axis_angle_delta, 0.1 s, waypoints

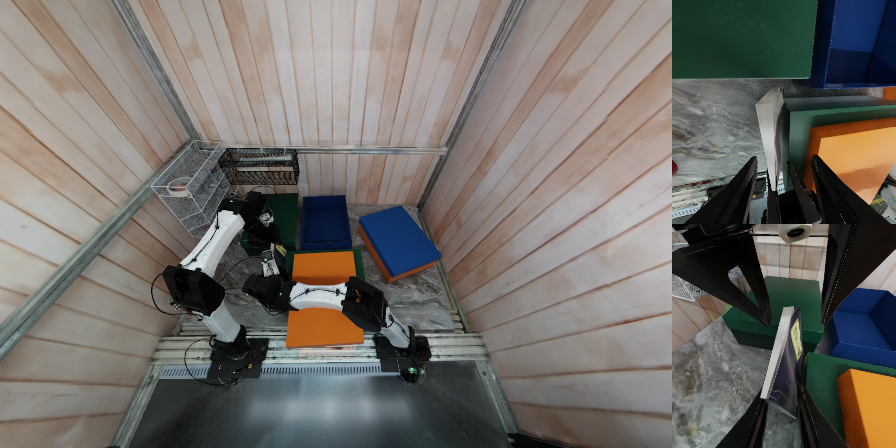R 265 189 162, 90 24 -38, 26 -96 1, 31. L 332 198 209, 10 -22 -97, 6 -97 23, 54. Camera -118 -50 874, 64 -1 -77, -1 -100 0

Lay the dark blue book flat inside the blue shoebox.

right position: 0.0 0.0 0.2; rotation: 0.50 -0.72 -0.49 0.4; gripper: 3.0
left position: -0.6 0.9 0.1; rotation: 0.99 0.16 0.01 2.1; gripper: 5.4
